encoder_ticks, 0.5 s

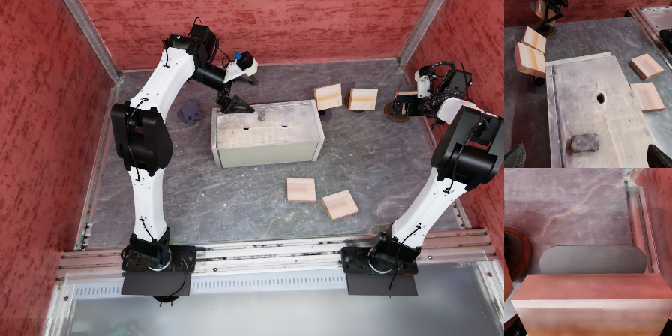R joints -24 118 80 -12 -19 -20, 499 -476 85, 70 3 -72, 5 -100 2, 94. L joints -14 124 120 -72 59 74, 401 49 233, -10 -86 -50, -99 11 0, 95. Camera -138 35 845, 46 2 -89, 1 -100 -1
1772,3387,2961,1916,1827,1817,94,1884,3455,3414,1225,2719,2886,95

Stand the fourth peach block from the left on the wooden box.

1752,3205,2827,1827,1736,1683,95,1884,3455,3414,1225,2719,2886,95
